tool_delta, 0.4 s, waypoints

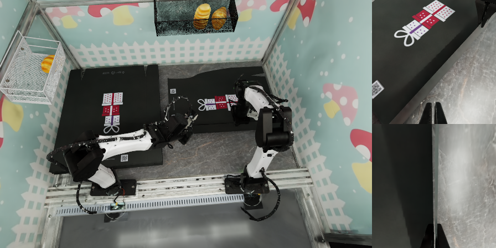R 268 897 462, 1 99 -16, 7 -16 -98, 1. L 28 844 409, 52 68 52, 71 0 -71, 0. Camera 965, 1 89 46, 100 -1 0

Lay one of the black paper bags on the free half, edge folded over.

R495512504498500498499 L500500500500500500501
